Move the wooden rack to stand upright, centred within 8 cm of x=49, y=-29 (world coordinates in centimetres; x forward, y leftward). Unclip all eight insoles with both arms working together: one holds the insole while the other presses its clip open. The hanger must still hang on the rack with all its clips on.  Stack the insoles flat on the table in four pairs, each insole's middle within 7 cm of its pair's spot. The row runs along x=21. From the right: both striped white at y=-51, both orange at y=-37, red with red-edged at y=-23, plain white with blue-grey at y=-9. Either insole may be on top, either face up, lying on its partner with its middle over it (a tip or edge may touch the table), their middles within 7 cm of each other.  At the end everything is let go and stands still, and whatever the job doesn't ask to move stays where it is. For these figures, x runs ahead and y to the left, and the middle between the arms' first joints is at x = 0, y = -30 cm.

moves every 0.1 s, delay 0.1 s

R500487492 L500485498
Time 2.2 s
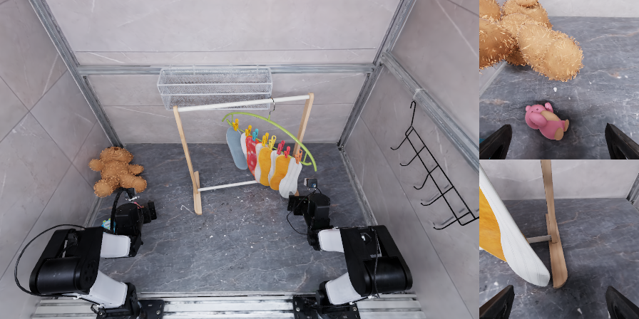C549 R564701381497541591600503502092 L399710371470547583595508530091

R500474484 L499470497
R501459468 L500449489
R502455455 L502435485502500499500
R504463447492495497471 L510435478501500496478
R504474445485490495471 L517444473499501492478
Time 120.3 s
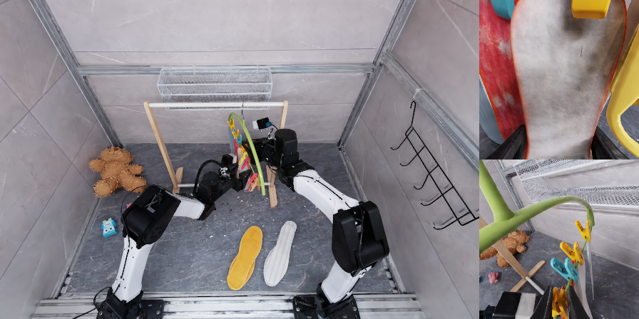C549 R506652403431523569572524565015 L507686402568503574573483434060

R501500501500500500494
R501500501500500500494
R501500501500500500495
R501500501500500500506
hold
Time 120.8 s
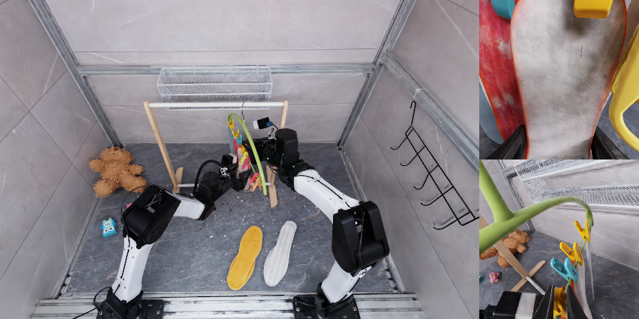C549 R506652403431523568572524565013 L507686402568503574573483434060

hold
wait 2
L497500497497500503500
L494502494494500506500
L489503489489500511500
L486503485485500515500
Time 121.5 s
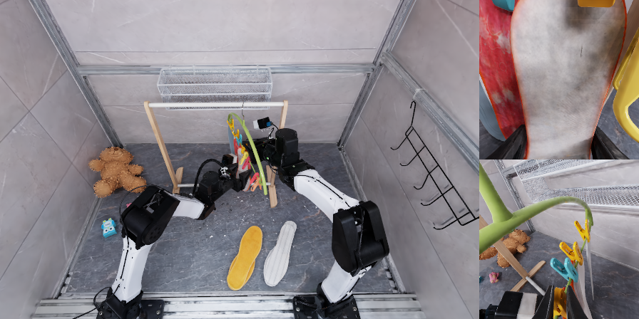C549 R506652403431523568572524565013 L507687401567508573573482434060

L483508481482500518500
R500499500 L481516479480500521500
R500500500 L479522477479500522500
R500498500 L477524476478500523500
R500497500 L473523471477500523500
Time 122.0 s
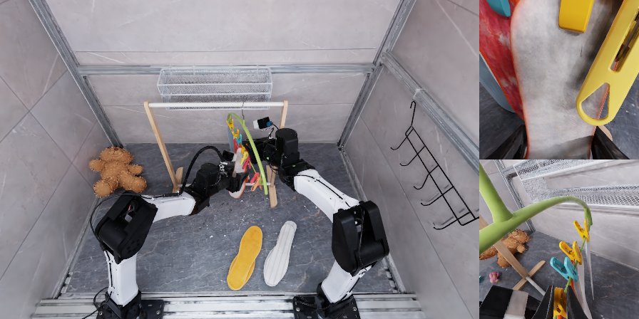C549 R506652403431523568572524565013 L502686395564534569576484437060

R500497500 L470517468477499523500
R500497500 L467512462477498523500
R500497500 L465508459478498522500
R500497501 L467512455478497522500
R500497501 L468518453477497521500
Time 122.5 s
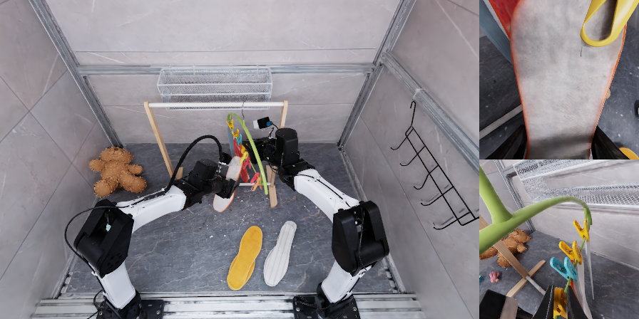C549 R506652403431524568572524565013 L492688383552564557580486442060

R500497501 L476519462482497517500
R500497500 L479522460482496516500
R500497500 L479521459483494515500
R500497500 L482516463485494512500
R500497500501500500535 L482514461485493512500
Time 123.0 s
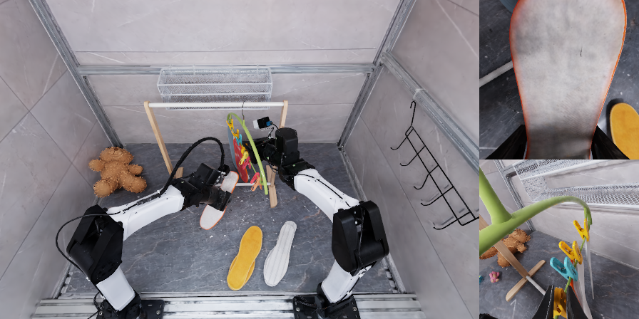C549 R506652403431524568572524565013 L485695369536584542584490447060

R500497500501500500535 L480516459484492513500
R500498500500500500519 L481516462485492512500
R500498500 L480518460485492513500
L478519458484492514500
L478519460485492513500
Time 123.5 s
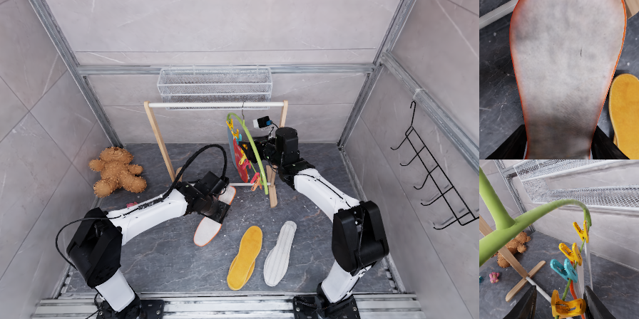C549 R506651403431523568572524565047 L482700356523593529588492454060

R502498501499499501500 L477523457484492514500
R504494502498498502500 L475526455483492515500
R504492502497497502500 L474528454483493516500
R505495497498498502500 L473533453482493516500
R505502491498498501500 L473536453482492517500
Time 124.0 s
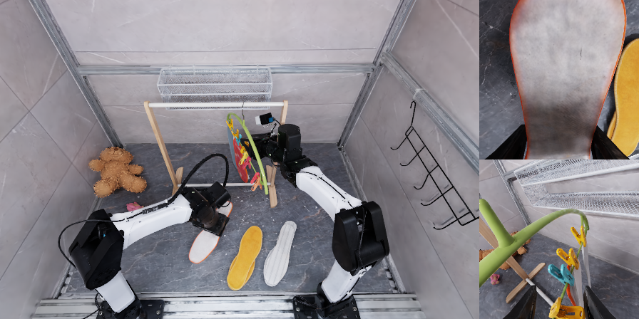C549 R508648404430522568572524565047 L479705344512598516592495461060

R503506490497498501500 L476531463485494515500
R507505485 L479532471487495513500
R511500481499499501500 L481533479489496511500
R514497476 L483536483491497509500
R515494475500499500500 L486537487492498507500
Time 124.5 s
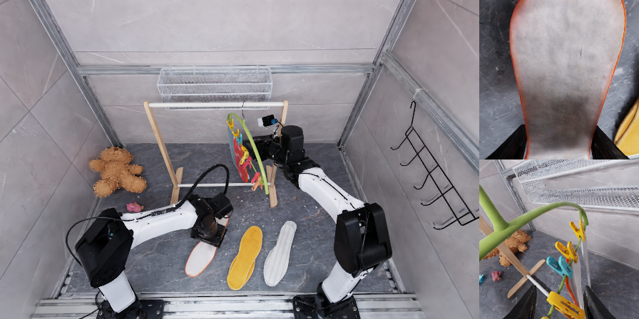C549 R510650402430524568572526565047 L476713336502600506594500466060

R510495481 L489528489494499505500
R505499487 L491519491495499505500
R501504491 L491512491496499504520
R500507492 L490511490495499505520
R501504493 L488512489495499506513
